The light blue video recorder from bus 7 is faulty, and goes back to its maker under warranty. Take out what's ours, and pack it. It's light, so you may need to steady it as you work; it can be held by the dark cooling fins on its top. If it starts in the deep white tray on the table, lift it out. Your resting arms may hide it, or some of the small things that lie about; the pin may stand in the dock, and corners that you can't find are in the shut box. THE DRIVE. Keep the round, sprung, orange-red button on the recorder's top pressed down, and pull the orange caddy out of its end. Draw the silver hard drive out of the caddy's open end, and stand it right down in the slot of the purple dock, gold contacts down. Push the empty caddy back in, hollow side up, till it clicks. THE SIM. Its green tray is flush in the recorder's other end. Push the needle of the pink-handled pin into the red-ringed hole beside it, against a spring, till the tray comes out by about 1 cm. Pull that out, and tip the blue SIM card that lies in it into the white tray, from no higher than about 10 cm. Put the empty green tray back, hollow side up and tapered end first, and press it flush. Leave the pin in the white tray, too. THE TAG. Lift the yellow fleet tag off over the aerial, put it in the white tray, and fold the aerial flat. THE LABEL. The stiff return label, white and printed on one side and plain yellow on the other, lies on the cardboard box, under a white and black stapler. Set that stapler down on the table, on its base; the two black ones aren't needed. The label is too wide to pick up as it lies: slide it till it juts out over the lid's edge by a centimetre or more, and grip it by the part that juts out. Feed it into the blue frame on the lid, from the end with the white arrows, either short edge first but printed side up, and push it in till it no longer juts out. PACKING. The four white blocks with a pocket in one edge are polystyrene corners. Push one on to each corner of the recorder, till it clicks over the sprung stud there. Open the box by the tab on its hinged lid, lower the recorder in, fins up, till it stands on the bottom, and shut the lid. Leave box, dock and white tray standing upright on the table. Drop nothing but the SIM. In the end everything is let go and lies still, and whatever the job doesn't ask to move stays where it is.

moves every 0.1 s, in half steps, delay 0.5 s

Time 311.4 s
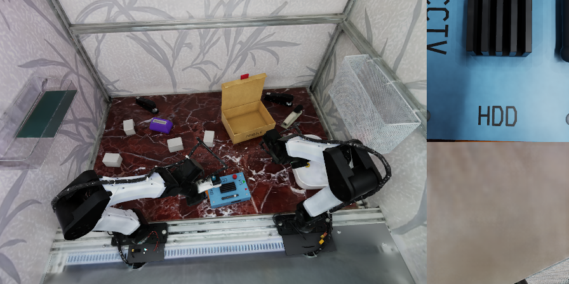C555 R596695367579554531491461592024 L487713332548587513524501403022

R365474472471454601500
R357480467471444601500
R354494465475440601500
R351500469479438603500
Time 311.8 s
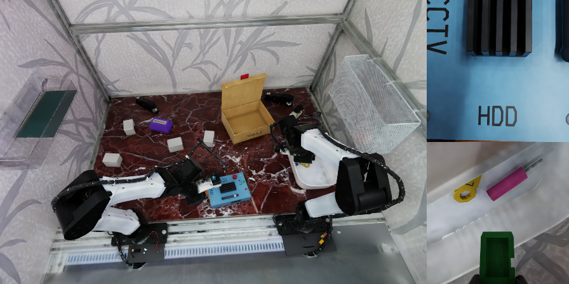C555 R595692365554581522523461589024 L487713332548587513524501403022

R349512479487436604500
R350524487491438606500
R357552481493442606500
R365566478493448604500
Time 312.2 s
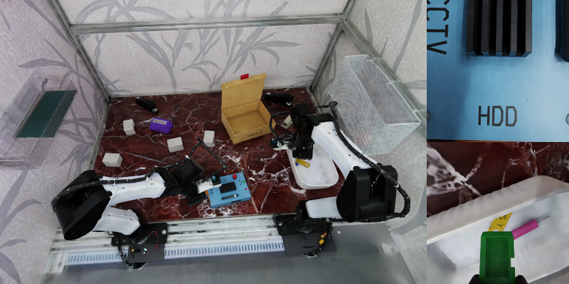C555 R579689362512598516516482597024 L487713332548587513524501403022

R383572468493462596500
R397568467492476590500
R408544466493488572500
R413524470495494558500
